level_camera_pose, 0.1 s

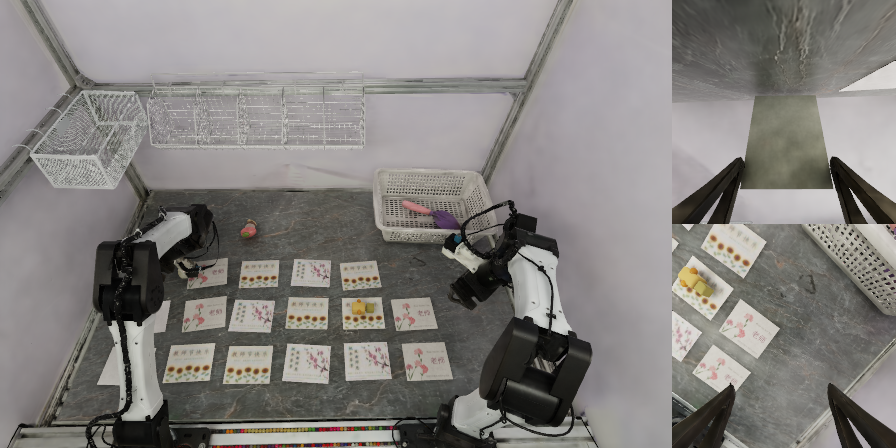R 312 741 413, -23 94 25, 75 1 66, 91. L -504 794 513, -88 48 -6, 5 -4 -100, 88. Camera 883, 1 78 63, 100 -1 0
R578685353477594525575501566091 L374699378412548494505496400088

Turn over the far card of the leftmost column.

R578685353477594525575501566092 L373699379413549494506499400092
